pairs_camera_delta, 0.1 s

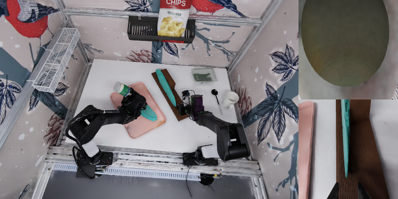R 197 43 1027, -41 -19 89, 91 -17 38, 24. L -131 -44 981, -30 -66 68, -65 67 36, 62. Camera 969, 2 -50 -87

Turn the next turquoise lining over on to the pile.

R: position x=-3 y=+2 z=+3 rotation rx=+1.3 ry=-6.1 rz=-0.7 grip=+1 | L: position x=+2 y=+13 z=+14 rotation rx=-4.4 ry=-2.7 rz=+4.0 grip=-41
